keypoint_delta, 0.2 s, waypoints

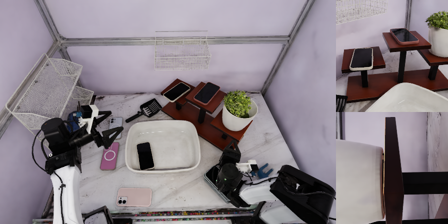R 280 724 404, 39 1 92, -2 100 -1, 41. L -199 539 400, 78 7 62, 62 -2 -79, 88. Camera 878, 0 77 64, 100 0 0

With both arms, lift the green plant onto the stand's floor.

R501499498506498496506506496 L500499502504501493500502501
